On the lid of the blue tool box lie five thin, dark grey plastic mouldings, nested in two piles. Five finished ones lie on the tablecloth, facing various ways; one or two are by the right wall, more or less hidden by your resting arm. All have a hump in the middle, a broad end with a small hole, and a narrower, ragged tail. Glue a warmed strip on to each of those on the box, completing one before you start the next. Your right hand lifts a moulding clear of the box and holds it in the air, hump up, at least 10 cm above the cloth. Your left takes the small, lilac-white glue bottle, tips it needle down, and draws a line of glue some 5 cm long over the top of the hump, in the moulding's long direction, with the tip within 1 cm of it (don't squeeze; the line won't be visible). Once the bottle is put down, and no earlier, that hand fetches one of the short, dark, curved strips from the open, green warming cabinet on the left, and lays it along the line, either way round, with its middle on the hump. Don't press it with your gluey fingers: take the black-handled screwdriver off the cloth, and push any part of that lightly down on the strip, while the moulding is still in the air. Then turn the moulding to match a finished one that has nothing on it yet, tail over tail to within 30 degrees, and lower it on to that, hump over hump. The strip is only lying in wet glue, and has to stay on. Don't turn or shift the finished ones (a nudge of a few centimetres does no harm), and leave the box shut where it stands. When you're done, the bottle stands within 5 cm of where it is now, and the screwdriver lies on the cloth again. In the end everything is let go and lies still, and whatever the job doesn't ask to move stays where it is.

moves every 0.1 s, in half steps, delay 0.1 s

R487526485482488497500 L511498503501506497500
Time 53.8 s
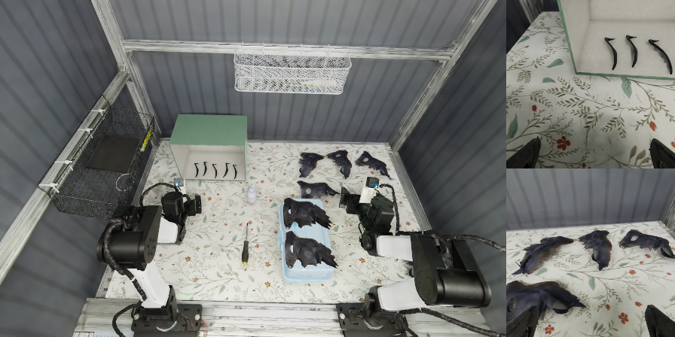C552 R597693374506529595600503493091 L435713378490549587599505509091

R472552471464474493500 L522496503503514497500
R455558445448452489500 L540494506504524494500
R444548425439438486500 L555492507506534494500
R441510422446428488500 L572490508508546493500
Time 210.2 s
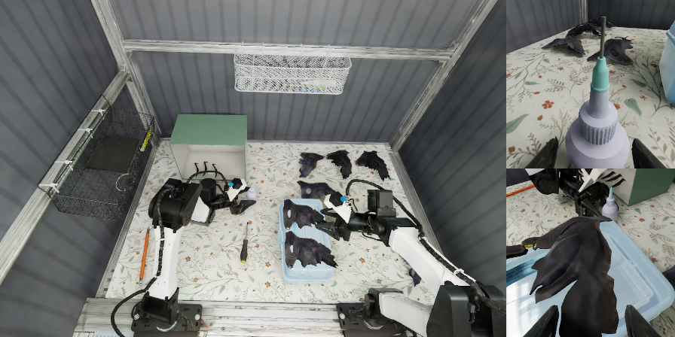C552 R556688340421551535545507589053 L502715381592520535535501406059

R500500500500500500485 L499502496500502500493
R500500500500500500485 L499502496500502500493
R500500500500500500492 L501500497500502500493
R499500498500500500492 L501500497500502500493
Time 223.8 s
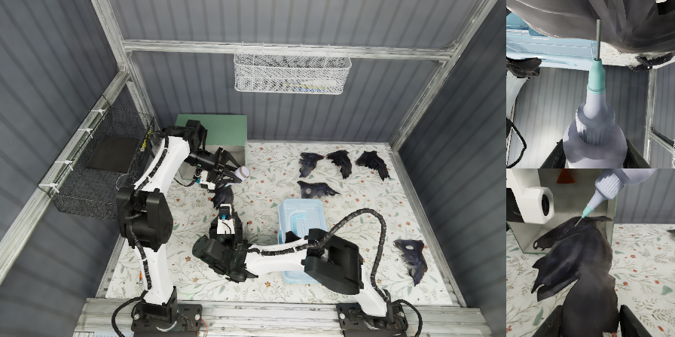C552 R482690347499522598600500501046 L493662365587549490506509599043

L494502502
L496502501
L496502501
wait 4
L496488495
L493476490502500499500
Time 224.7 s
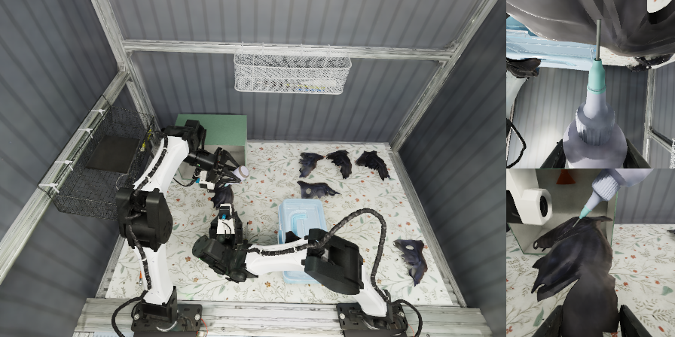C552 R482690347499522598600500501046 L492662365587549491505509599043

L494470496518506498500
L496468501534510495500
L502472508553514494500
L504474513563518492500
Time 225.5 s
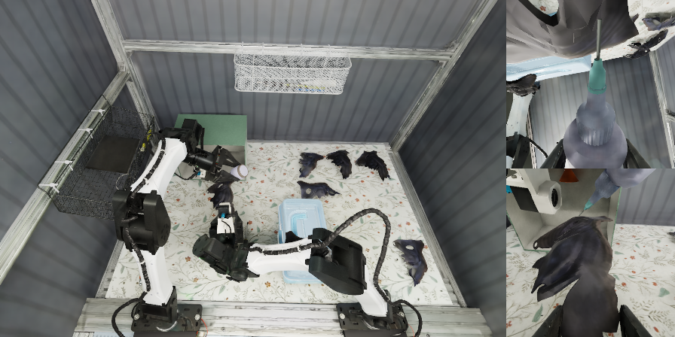C552 R482688347496525597600495505046 L491662367588548496515480597043

R541532497465470450490 L509476510572520494500
R541538495466470452490 L510476511573520493500
R541540491464470455490 L513474513584524494500
R540538487466470459490 L515468520597526494500
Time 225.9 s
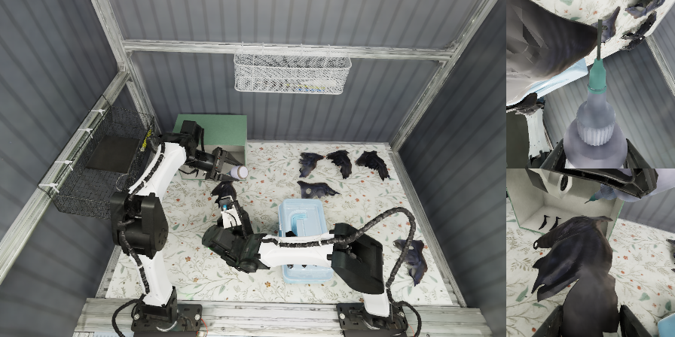C552 R488686348491538592596479518046 L492663369588547501522456587043

R540536487464470461490 L516470524609530494500
R541534485463470464490 L517470526616530496500
R541534485464470465490 L517474528623532498500
R543536482464470467490 L521474525628532499500
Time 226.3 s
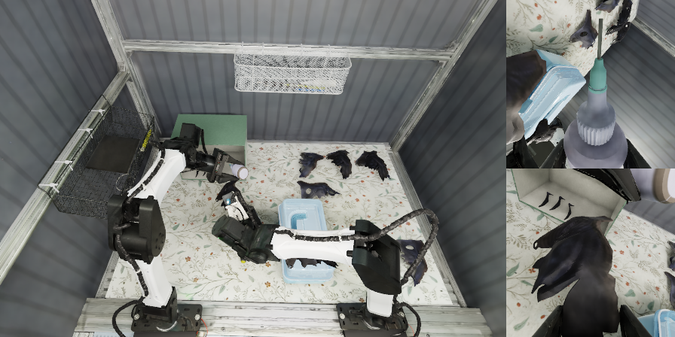C552 R493685348487550585589469532046 L492665372589544509531426560043

R544536480463470470490 L521478520620530501500
R544536480462472472490 L521478514608528501500
R544534480462472474490 L519474515599524502500
R543532478463472476490 L518472515593522502500
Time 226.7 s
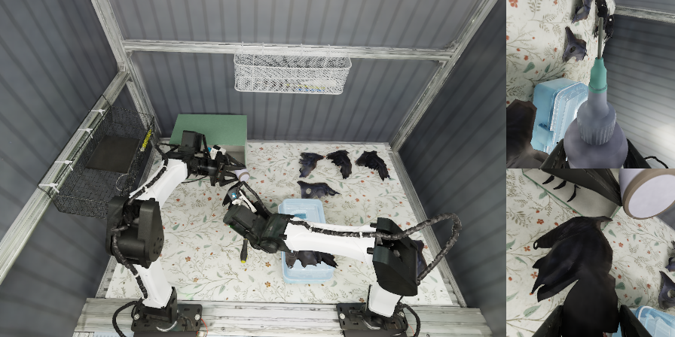C552 R500684348484562577582465545046 L494670374591540515537409520043

R541530476464474478490 L517472513591520502500
R539528477463474483490 L519472513589518503500
R537526478463474484490 L519476513587516501500
R535520478464474486490 L519476513585516502500
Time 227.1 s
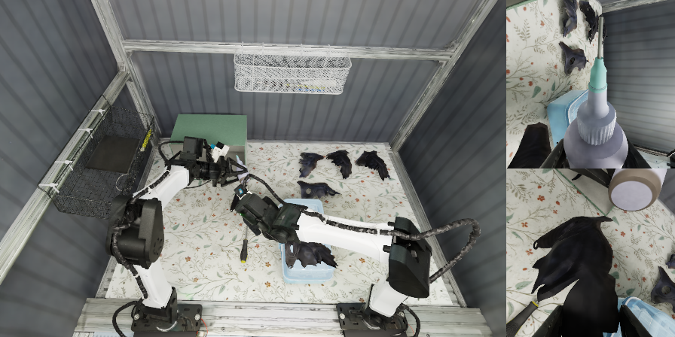C552 R506683347482573566575466557046 L495674375591537518539408490043

R533514479465476490490 L518474515585514502500
R529510478464476493490 L516476518583514505500
R527506481465478495490 L516484518582512505500
R526504483465478497490 L517490520580512506500
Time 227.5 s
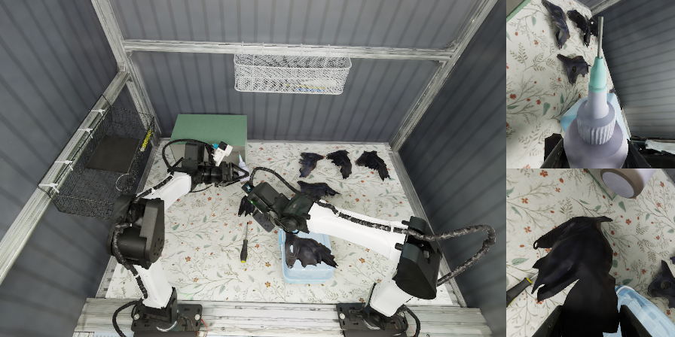C552 R513683347481581555568470567046 L496676376592533520538415463043

R527506481466476498490 L517500520578510506500
R529506478466476498490 L516506524578510506500
R531504478463474502490 L516514524576508507500
R533500479461474502490 L515516527574506508500
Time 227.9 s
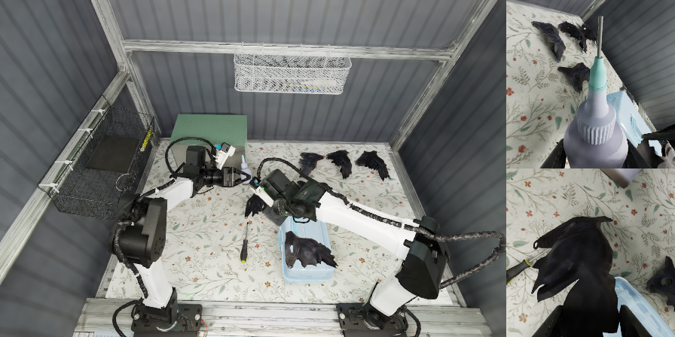C552 R519682348479587544563478574046 L497679377593529523537429440043

R536498480460472507490 L517514526574504508500
R536496480459472509490 L517510526576504509500
R537492484458470520490 L517512526578504508500
R535486491457468529490 L515512527578502508500
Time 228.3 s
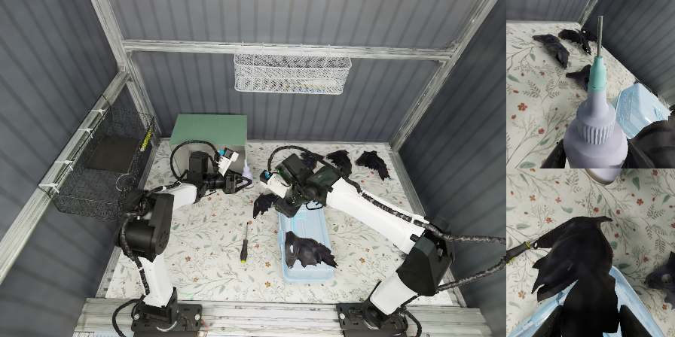C552 R527679351474591531558489581046 L499686378593527525536446424043

R535478516462466546490 L515514527579502510500
R529470539468466559490 L515514527581500510500
R522484562478462568490 L516514524581500510500
R516502577485456572490 L516514522578498508500
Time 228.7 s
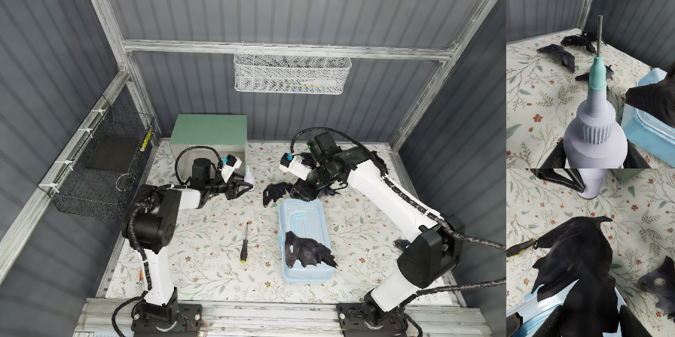C552 R538672360455587521552507585046 L500693380593524528535469412043

R494518578501448573490 L515516520572498508500
R476516581516444575490 L514514518565498506500
R451518564523444572490 L511526513550498505500
R439516553527446569490 L509540510537498503500
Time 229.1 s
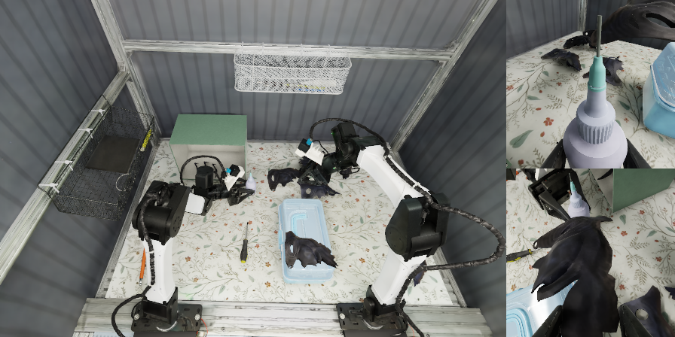C552 R544675376431571514534516593046 L501701381593522531534490406043

R446526534515458554490 L506542506524496503500
R459532524505470541490 L506536504518496503500
R471522509497480528490 L506508504520496502500
R481512500493486523490 L507488508521496501500
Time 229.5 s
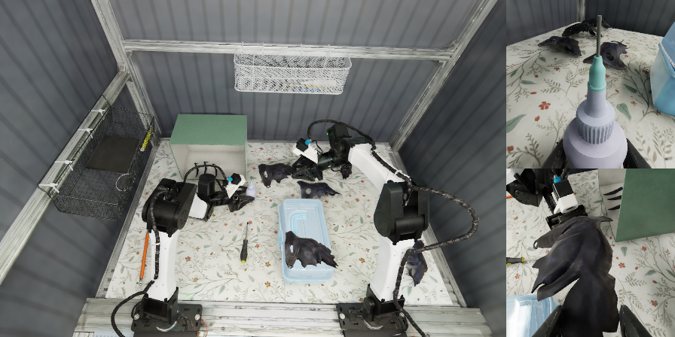C552 R538680384418556507515509598046 L501712380592523531533491406043

R485506492490490520490 L507478510523496499500
R486508490487492519490 L507478510521496500500
R486512490485494518490 L507478510521496500500
R488512489484494516490 L507480508519496500500
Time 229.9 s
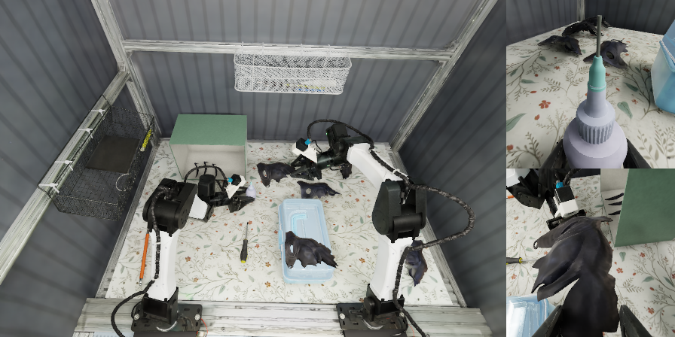C552 R537680384416554507512506599046 L501712380592523531534493406043

R489512491484494516490 L504480507516498499500
R493506492487496513490 L502482508515498500500
R495496491492498509490 L501484508512498498500
R497490490496498506490 L499488504508498499500
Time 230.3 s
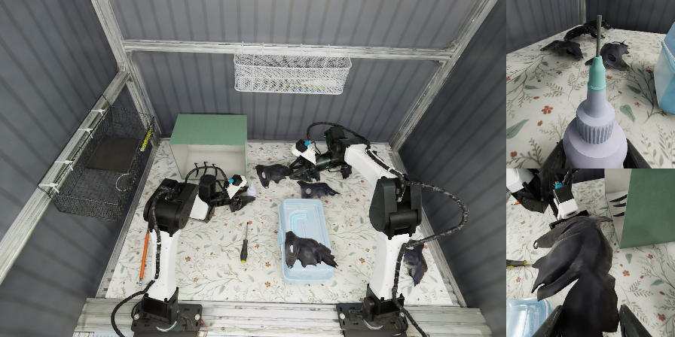C552 R536682384414550502510512599046 L502711381592522533534498406043

R498492492 L501492502
R498494494
hold
hold
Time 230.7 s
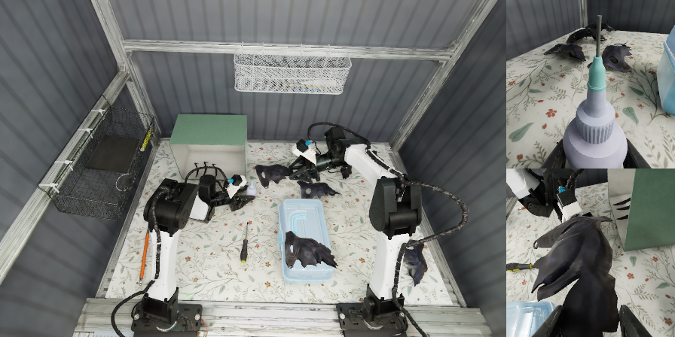C552 R536681383412548501509515598046 L502710381592521535535501406043

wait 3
L500502500502500499500
L501506502504500499500
L501516502
L500526500
L499538498496500499500
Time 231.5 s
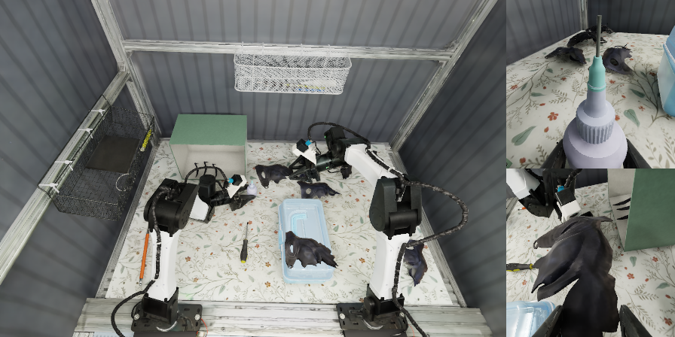C552 R536681383412548501509515598046 L502710382592519535535503406043

L499542496492502501500
L499532498494502500500
L500522500
L500516500498500501522
